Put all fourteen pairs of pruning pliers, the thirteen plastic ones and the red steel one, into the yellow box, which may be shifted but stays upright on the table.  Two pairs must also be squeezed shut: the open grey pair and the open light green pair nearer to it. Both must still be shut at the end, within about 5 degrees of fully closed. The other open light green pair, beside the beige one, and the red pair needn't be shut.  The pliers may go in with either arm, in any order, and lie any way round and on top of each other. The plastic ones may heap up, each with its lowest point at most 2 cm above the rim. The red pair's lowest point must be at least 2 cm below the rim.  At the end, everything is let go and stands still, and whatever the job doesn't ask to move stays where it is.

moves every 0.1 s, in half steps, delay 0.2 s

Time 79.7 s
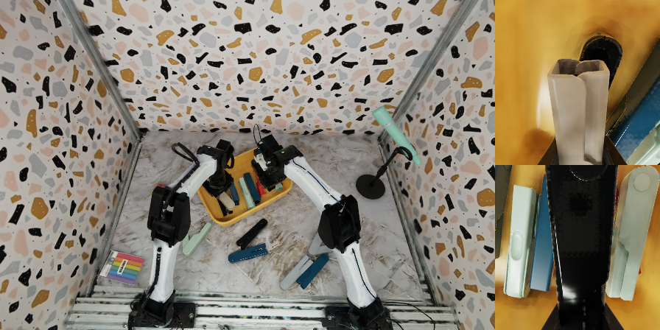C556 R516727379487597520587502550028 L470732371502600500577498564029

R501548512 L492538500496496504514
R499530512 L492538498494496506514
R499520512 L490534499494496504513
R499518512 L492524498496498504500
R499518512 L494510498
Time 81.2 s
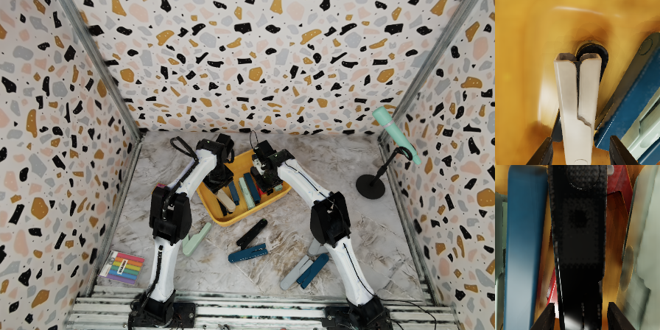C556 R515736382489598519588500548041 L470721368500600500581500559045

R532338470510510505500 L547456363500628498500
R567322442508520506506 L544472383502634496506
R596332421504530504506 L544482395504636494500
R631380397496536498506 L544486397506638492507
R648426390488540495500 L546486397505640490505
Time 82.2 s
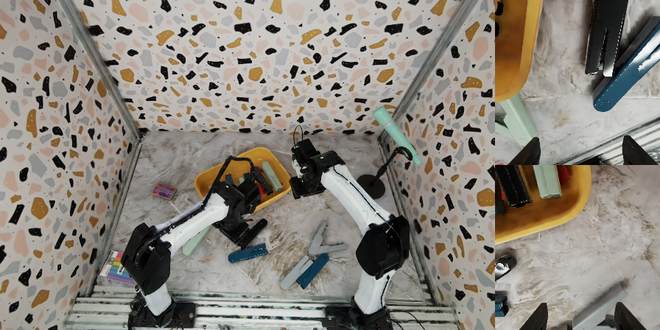C556 R552708351498598518599499516055 L483722319495600496558500419063

R633492403512534503500 L531548478505556486500
R617514409508524502500 L530534498507532484500
R600528418506514500500 L528524504507518486500
R559544449 L524516505505512488500
R527552473504496502500 L522514503503508490500
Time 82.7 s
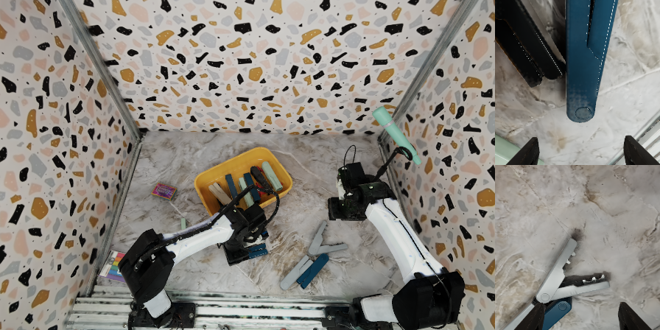C556 R578710333502597523600499493058 L484732314496600497534499406064

R504536492504492502500 L518512501502508492500
R496516500506492504500 L514512497502508494500
R494500502508492504500 L514508497500506494500
R496498496504494502500 L512504495500506496500
R496500492 L512500495500506494500
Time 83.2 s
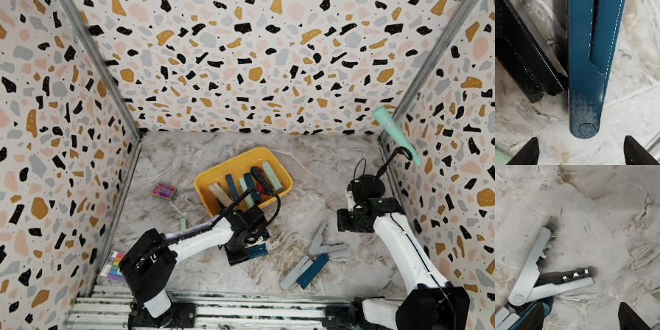C556 R581715332503597524600499493058 L485734315498600499533500405064

R495500488 L512500495500506496500
R495500488 L510500493500506496500
R498500492 L510498493500506496500
R498500496 L510498493498506496500
L508498496
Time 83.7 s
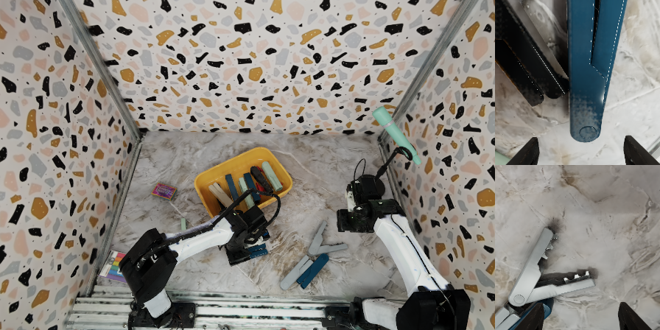C556 R580715331502597525600499495058 L486735315499600500532500405064

L506498498
L506498498
L504498498
L504498498
hold
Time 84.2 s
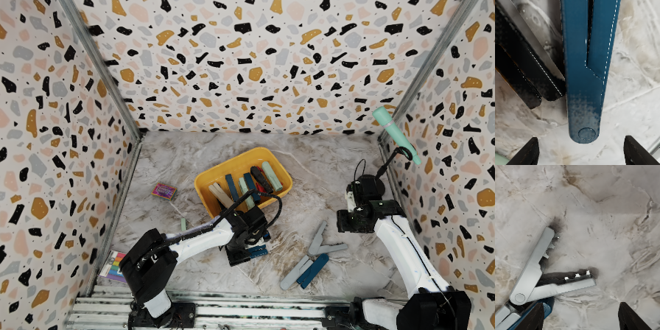C556 R580715331502597525600500496058 L486735315499600500530500405064

hold
hold
hold
L502512500502504500500
L504528498502508500500
L502542498502508500500
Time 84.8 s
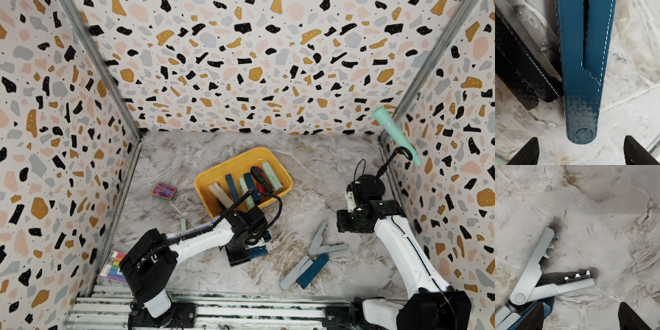C556 R580715331502597525600500496058 L487735315500600499529499404064

L498552496500506502500
L498550500
L500544502
L500534504
L500526502
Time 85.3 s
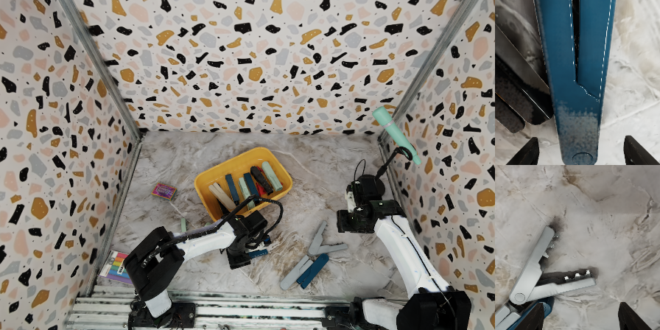C556 R580715331502597525600499496058 L487742314500600499526499404064

L498518500
L496514500
L494512498
L492510496
L492510496498500504460
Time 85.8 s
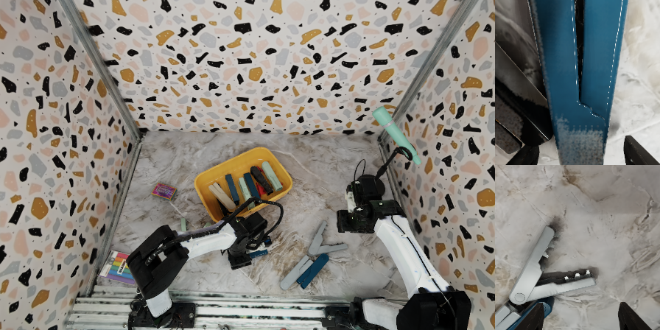C556 R580715331502597525600499496058 L488744315501600500526500403064

L492510496498500504460
L492510496498500504460
L492508496498500504470
L492508496498500504470
L494508496498500504470
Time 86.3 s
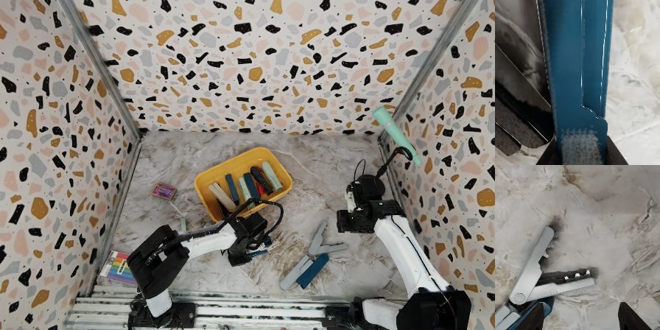C556 R580715331502597524600499496058 L488744315501600500526500403031

L492470496
L492432496
L494396496
L498364502
L504384506506500494490
L498418500506500496490
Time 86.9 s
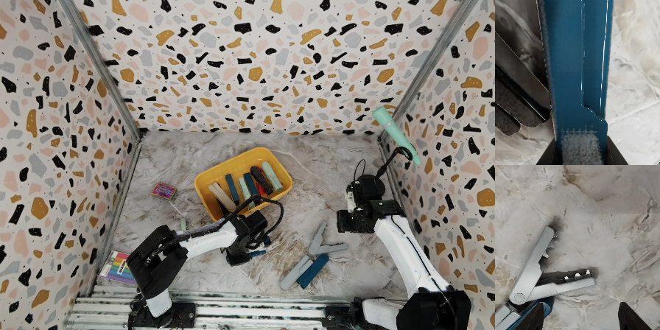C556 R580715331502597524600499496058 L487737314497600497526498403031

L492454494
L494468496
L502468502
L504470506506500494490
L508470508506500492490
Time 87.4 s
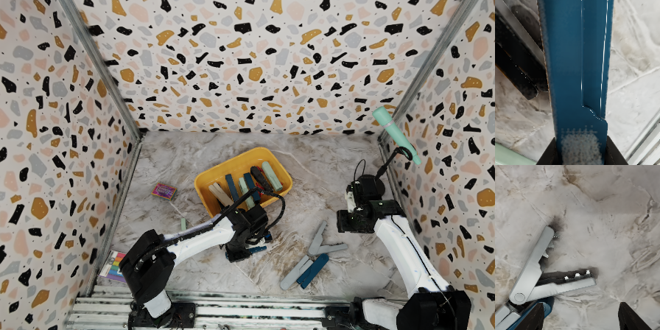C556 R580715331502597524600499496058 L486730313497600497526498403031

L508474508506500492490
L506482506504500496490
L502494504
hold
L498504500
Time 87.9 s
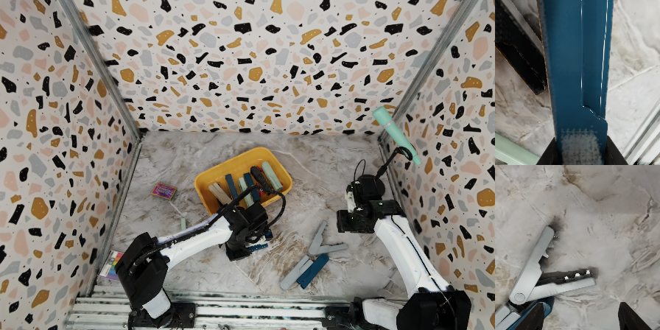C556 R580715331502597524600499496058 L487726314500600499526499403031

L500504500
L500504500
L500504500
L500504500
L500504500
L500504500
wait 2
R475512481496484500500 L500470500
R450524461492468498500 L500436500
R431530448486434499500 L500432540500476500490
R425524446484406501500 L496444576498450500490
R429516452484388505500 L489476591494418502490
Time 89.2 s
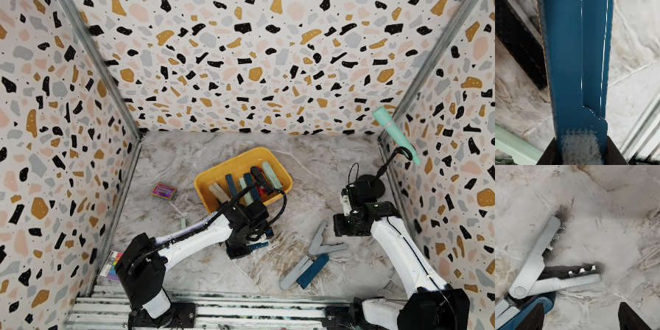C556 R573720325498598518599499515058 L489717318502600501529501404031

R431520448482376507500 L483502589492394504490
R431526444483370511500 L486508575492382504490
R429530440485366517500 L492502573494376502490
R429528440489364525505 L494498578496372502490
R427526440492364531505 L492498581496368500490
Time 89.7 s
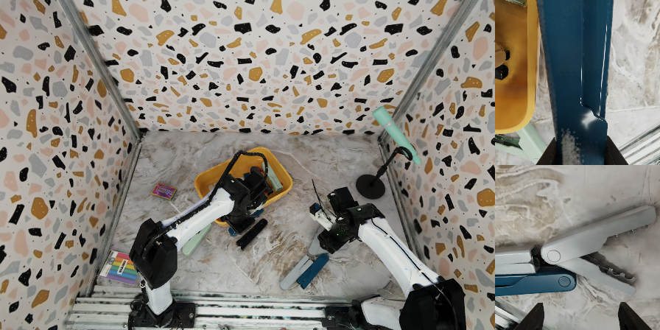C556 R562724318488599504569506572058 L489717334501600500575499434031

R425524440494366536500 L490502577496366502490
R423522440498366542500 L490506575494366502490
R423522442503368548500 L492510573494366502490
R423520444505370556500 L490512575494364502490
R425518448507388554500 L486532579494376502490
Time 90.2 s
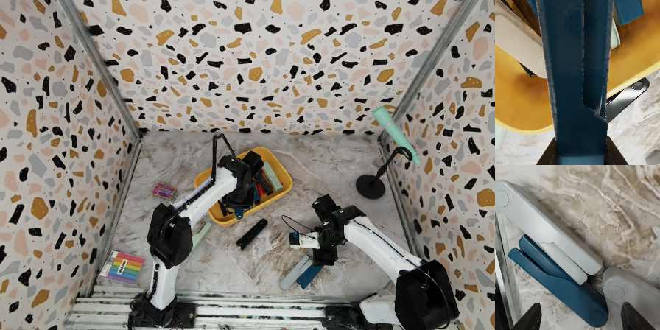C556 R548731307474595481486516598063 L490717354502600502599498514031

R429516450507406552500 L487548585492386502490
R440510457506434540500 L485578555492422502490
R450506465504456530500 L485596523492452504490
R463504474501474522500 L488588497492474504490
R471502480499484514500 L498570502500486500490
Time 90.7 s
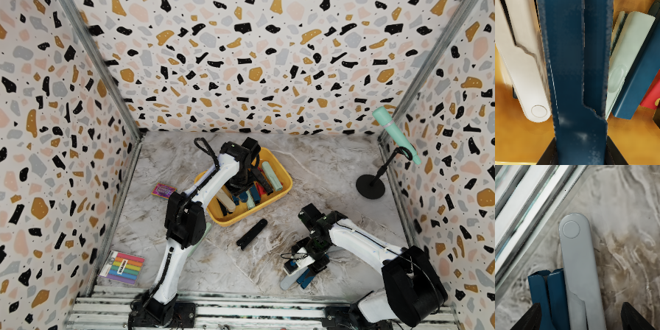C556 R538735300466589470440505580063 L488727366500600499579500561031

R477502481497492510500 L505540510504490498490
R479500481496494508500 L502524508504494498490
R487500483494498506500 L502510508502494498490
R491498486494498504500 L498510502
R493496488494500504500 L496510498500496500514
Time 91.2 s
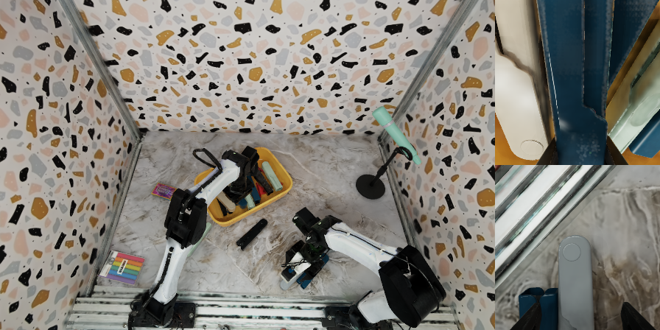C556 R534736298464588469435500576063 L489734366501600499577500564031

R493494488494500502500 L496510498498496502514
R493494488494500502500 L496508496498496502513
R495494486494500502500
R495496488494500502500
R498496492
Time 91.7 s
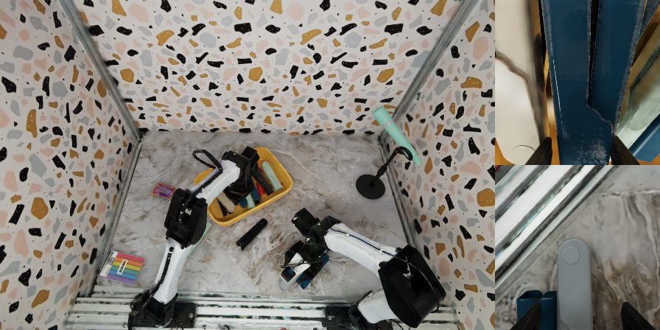C556 R533736298463588469434499575063 L489735366501600499575500566043

R500498492
R502498494 L498500498
R502500496 L496462498
L494426498500502500500
L469376486506518500500
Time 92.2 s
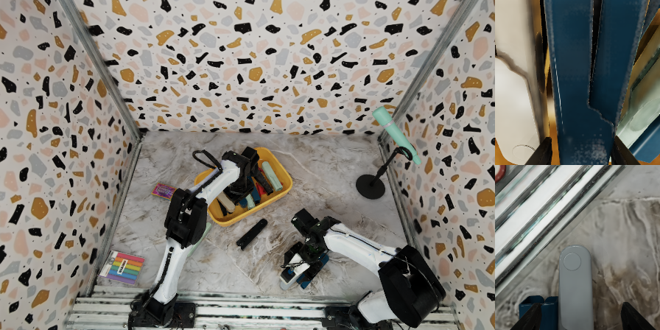C556 R533735297462587467434500575063 L489733366501600499575500566043

L442348471510532501500
L391358440512550505507
L356366424520562507507
L331410411525572509508
L334444423531578508505
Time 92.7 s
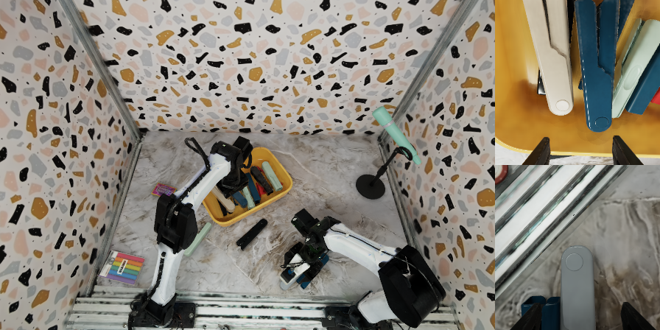C556 R533735297463587467434500575063 L476713359501600503585498553050

L340476437533582510507
L347492446535584510505
L363506457535574510505
L378516465531566510500
L429530488524550507500
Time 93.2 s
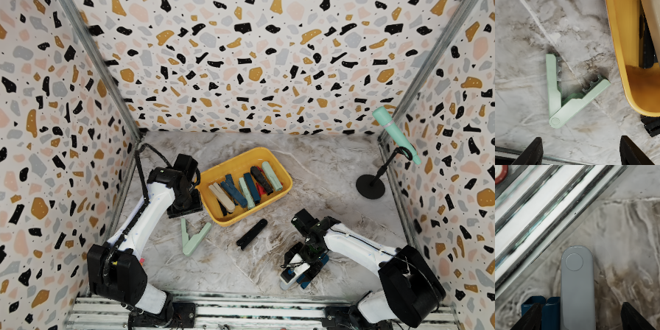C556 R533735297463587467434500575063 L440709339500599514598498518059

L466542508520538503500
L497528524516528499500
L508508528516520497500
L508488532518512497500
L505486526516508497500
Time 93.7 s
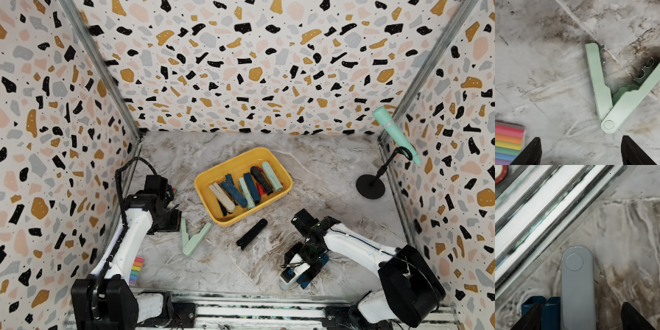C556 R533735297463587467434500575063 L429717334500598519600501498060

L505488520512506497500
L505488516512504497500
L505490514510504497500
L503492510508502498500
L500496504
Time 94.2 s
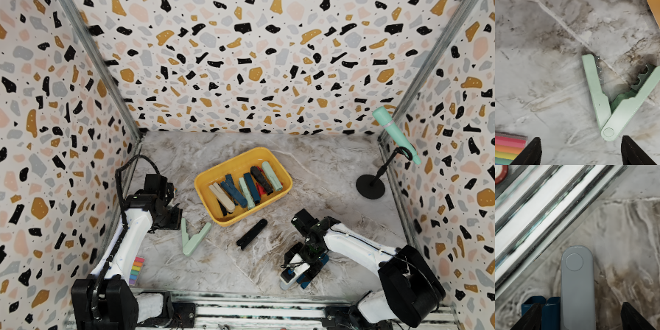C556 R533735297463587467434500575063 L430716336501597523600500496060

hold
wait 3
R498500494
R493500486
R489512483
R485524483
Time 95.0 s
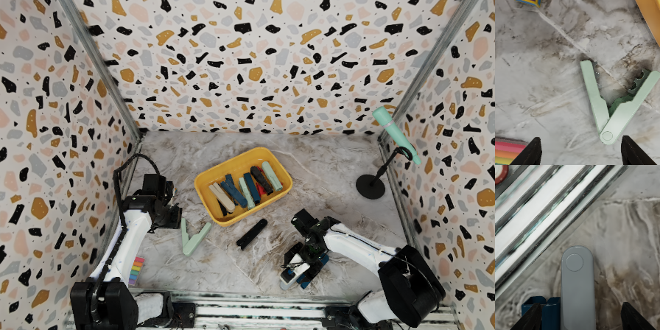C556 R533736295463587466434501575063 L430715337502597525600499495060

R481532489
R478534493504504504500
R478534497504504504500
R480532499504504504500
R482524503504504504500
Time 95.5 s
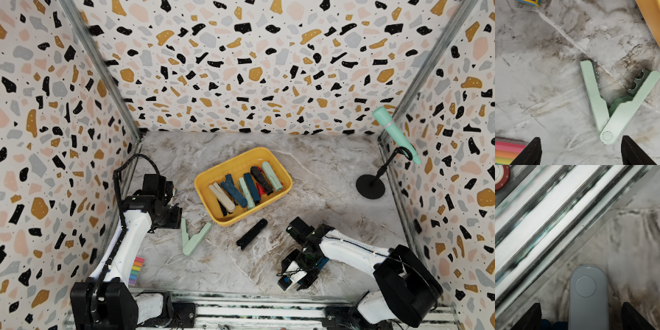C556 R531741291465587465433503574063 L430715337502597525600499495060

R484516503504504504500
R488508505502504504500
R492506504
R494504504
R496504502
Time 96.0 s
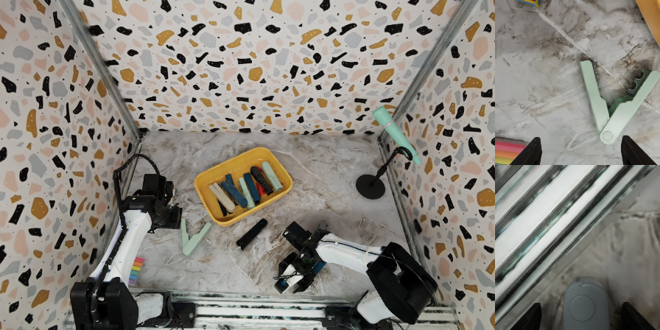C556 R529744291464587467434501575063 L430715337502597525600499495060

R496502502500502502460
R498502500500502502460
R498500500500502502460
R498500500500500502469
R500500500500500502469
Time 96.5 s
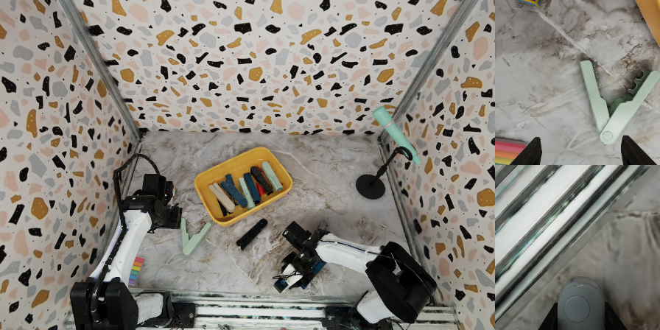C556 R528744292463587467434501576032 L430715337502597525600499495060

R500500500500500502469
R500464498
R500426498
R500390498
R496366504
R500402498
R509444487494500494490
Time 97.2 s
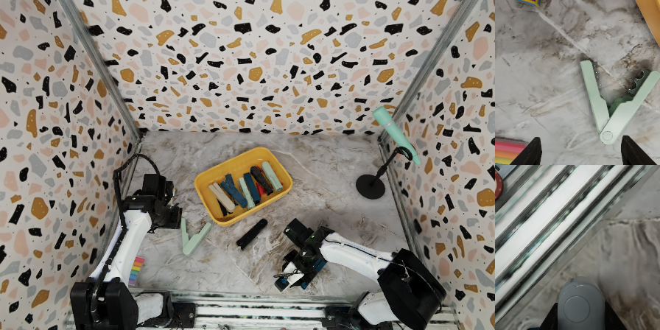C556 R527733293461587470435497576032 L430715337502597525600499495060

R513478481492500492490
R509484489496500496490
R504484498
R502484500
R500484502
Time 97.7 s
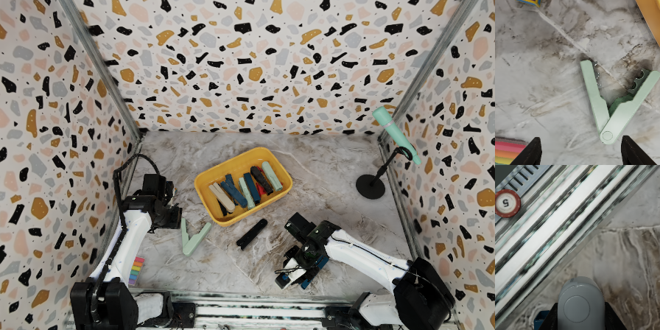C556 R528728291463587467435501576032 L430715337502597525600499495060

R496486504
R496490504
R498496502
hold
hold
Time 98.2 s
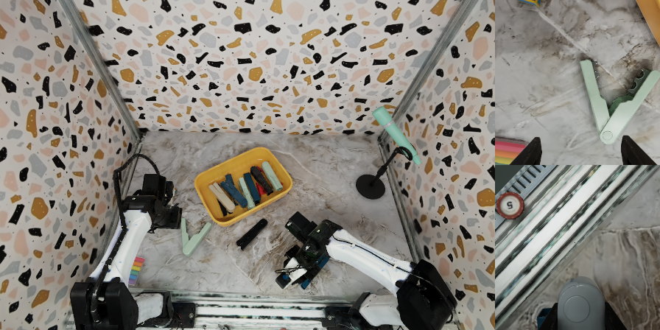C556 R528726291463587467435500576032 L430715337502597525600499495060

hold
R498464502
R498428502
R488410535500504498490
R481414561498508494490
R474456606497532482490
R467496636496556472490
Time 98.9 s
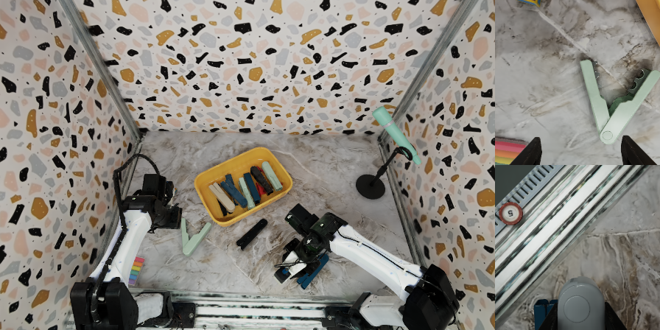C556 R524712297459587472436495577032 L430715337502597525600499495060

R464518656498584468490
R459522670502606468490
R454518685509620475490
R451514695513628483490
R449516701516632493490
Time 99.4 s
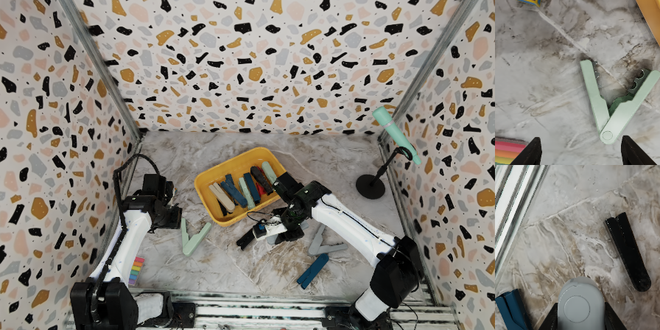C556 R514709328463592492482502598032 L430715337502597525600499495060

R449516705516636501490
R449514709519636515490
R448512713521636525490
R448510713526624537490
R446506717530614544490
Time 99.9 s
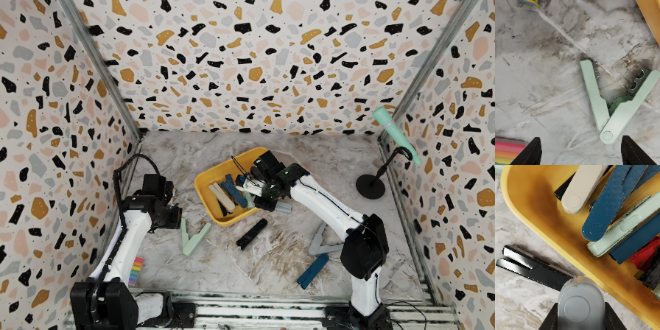C556 R502711362467591526555496583032 L430715337502597525600499495060

R454528693528586537490
R461548672526562529490
R480576617515538513490
R494596572504524502490
R500586542502516498490
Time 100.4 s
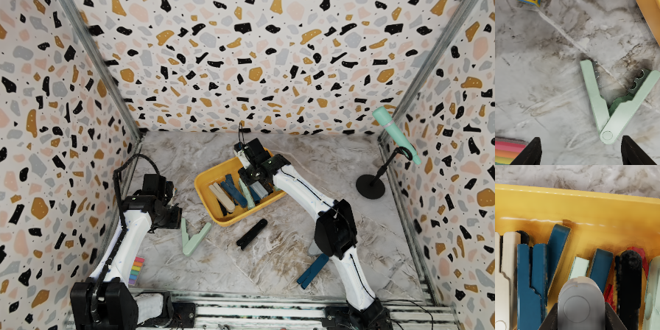C556 R494719388468583546583502555032 L430715337502597525600499495060

R498570536506512500490
R498538536510510501490
R500524534512508501490
R502524530510508499490
R504526528508508500490
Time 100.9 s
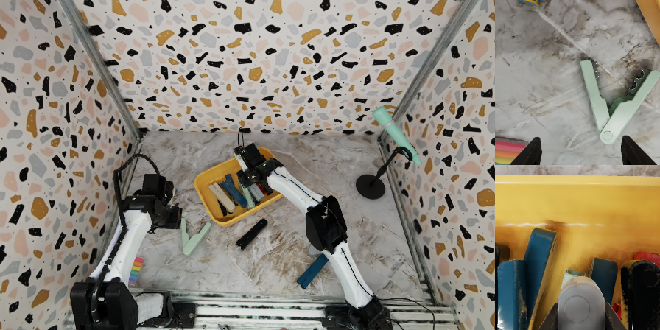C556 R494729390470585544585503552032 L430715337502597525600499495060

R505528526508508498514
R505528526508508498514
R505524522506506498513
R505520516504504500500
R504512508
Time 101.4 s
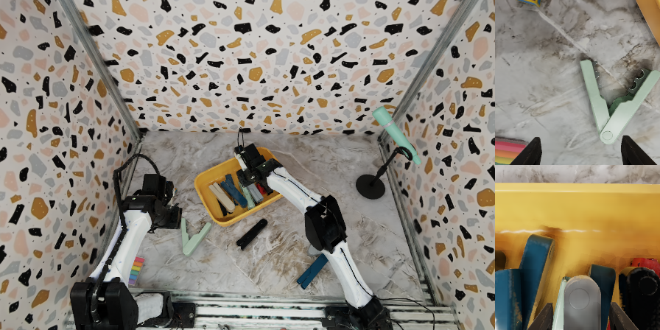C556 R493731392471583547586501551044 L430715337502597525600499495060

R502504504
R500496502
R498494500
R498462498504500502500
R498430498506500504500
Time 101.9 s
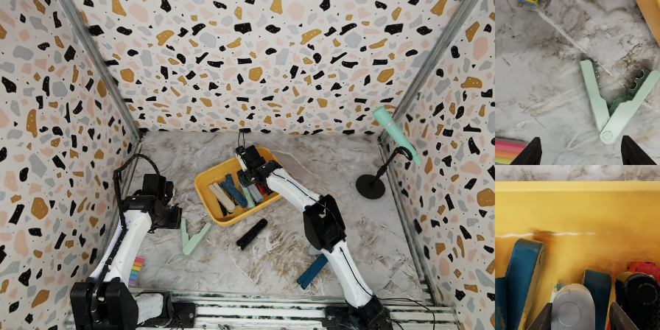C556 R494733393472583548587500550044 L430715337502597525600499495060

R509392483508500506500
R516352469511500509500
R546358421500512508500
R570384380490522507500
R588428351474540505506 L536500494500504500500
